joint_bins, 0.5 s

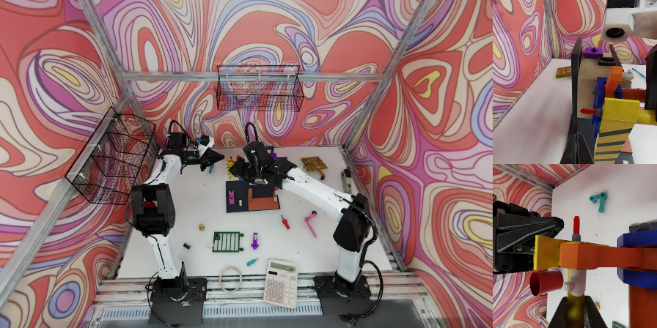R joints 46 110 103 -29 -6 58, 372 103 254, 47 64 -60, 4 -70 -71, 13. L joints 2 113 93 -31 76 51, 449 155 249, 18 -97 -19, -98 -18 0, 0. Camera -123 65 890, 64 -2 -77, -2 -100 1

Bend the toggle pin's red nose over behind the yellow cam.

128 128 128 128 128 128 0 128 127 127 128 128 128 0
